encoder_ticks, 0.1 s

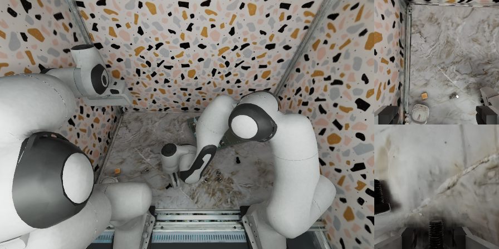R joints 31 38 25 -130 -47 159 32, 228 140 14, 0 0 -100, 95 33 0, 36. L joints 5 -27 8 -141 4 114 54, 390 406 383, -1 0 -100, 3 -100 0, 78. Camera -131 68 894, 65 -1 -76, 0 -100 1
2404,2478,2330,566,1514,3859,2417,36,2107,1741,2144,442,2094,3346,2667,78

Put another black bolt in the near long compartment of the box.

2404,2481,2331,571,1514,3859,2417,37,2107,1741,2144,442,2094,3346,2667,78
